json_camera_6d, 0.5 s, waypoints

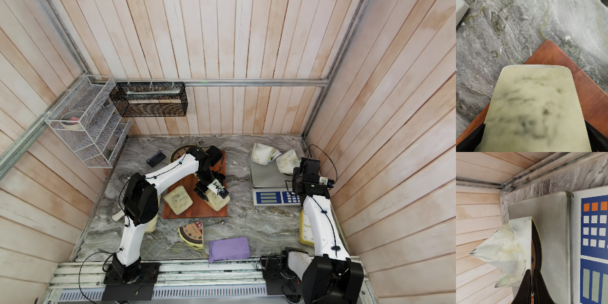R 309 106 824, 23 -8 97, -7 99 9, 1. L -63 187 880, 25 72 65, -70 60 -39, 94. Camera 890, 0 -63 -77
{"right": {"position": [0.309, 0.106, 0.824], "rotation": [0.971, 0.086, -0.224, -0.066, 0.993, 0.094], "gripper": 0.001}, "left": {"position": [-0.063, 0.187, 0.880], "rotation": [0.669, 0.352, -0.654, -0.699, 0.598, -0.392], "gripper": 0.094}}

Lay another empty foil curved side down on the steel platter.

{"right": {"position": [0.332, 0.119, 0.831], "rotation": [0.925, 0.157, -0.347, -0.115, 0.984, 0.139], "gripper": 0.000}, "left": {"position": [-0.077, 0.198, 0.875], "rotation": [0.687, 0.346, -0.640, -0.701, 0.549, -0.456], "gripper": 0.095}}
